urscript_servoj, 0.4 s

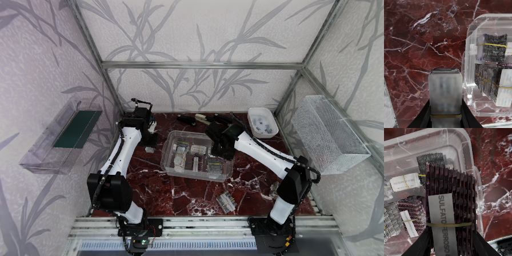R joints 43 103 96 -74 13 63, 292 -83 164, 26 -7 -96, -35 -93 -3, 48. L joints -4 90 86 -68 1 3, 343 274 187, 30 -4 -95, -14 -99 0, 36. Camera -120 76 883, 63 -1 -77, -1 -100 1
servoj([0.7424, 1.8050, 1.6699, -1.2980, 0.2317, 1.0979]) # right
rq_move(123) # right
servoj([-0.0719, 1.5756, 1.4935, -1.1850, 0.0103, 0.0512]) # left
rq_move(156) # left

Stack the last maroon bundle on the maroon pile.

servoj([0.8811, 1.9392, 1.8136, -1.3362, 0.2644, 1.1317]) # right
rq_move(243) # right
rq_move(192) # left
